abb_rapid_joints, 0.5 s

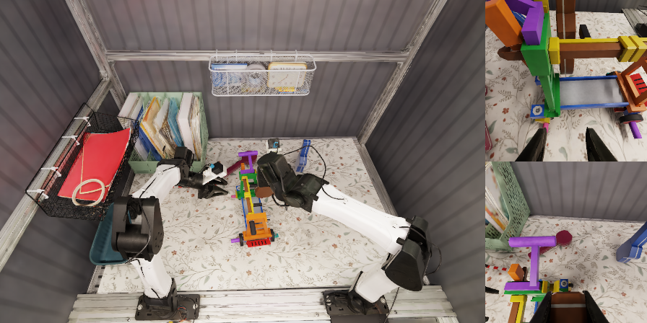R joints 48 93 84 -29 34 25, 370 -31 272, 85 11 -52, 11 -99 -3, 25. L joints -5 105 78 -51 58 76, 358 127 161, 5 -86 -51, -100 -5 0, 37. Camera -107 67 894, 63 -1 -78, -2 -100 0
T_ROB_R: MoveAbsJ [48.2,93.2,83.6,-28.7,34.4,25.2], vmax, fine, tool0;
T_ROB_R: g_MoveTo 25.3;
T_ROB_L: MoveAbsJ [-5.0,104.9,78.2,-50.5,57.7,75.9], vmax, fine, tool0;
T_ROB_L: g_MoveTo 36.5;

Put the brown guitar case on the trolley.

T_ROB_R: MoveAbsJ [52.2,100.5,90.5,-31.5,37.6,28.6], vmax, fine, tool0;
T_ROB_R: g_MoveTo 0.0;
T_ROB_L: g_MoveTo 36.8;
